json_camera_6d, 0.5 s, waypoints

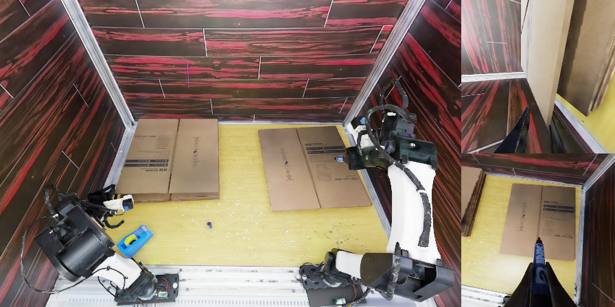R 371 14 714, -8 5 100, 99 -12 9, 18. L -452 141 875, 9 -52 85, 5 85 52, 28. Camera 874, -1 -61 -79
{"right": {"position": [0.371, 0.014, 0.714], "rotation": [-0.125, -0.991, 0.044, 0.989, -0.121, 0.089], "gripper": 0.018}, "left": {"position": [-0.452, 0.141, 0.875], "rotation": [0.994, 0.005, -0.106, 0.052, 0.852, 0.520], "gripper": 0.028}}

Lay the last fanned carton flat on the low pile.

{"right": {"position": [0.371, 0.014, 0.714], "rotation": [-0.125, -0.991, 0.045, 0.989, -0.121, 0.091], "gripper": 0.000}, "left": {"position": [-0.443, 0.186, 0.876], "rotation": [0.973, -0.172, -0.154, 0.215, 0.916, 0.338], "gripper": 0.040}}
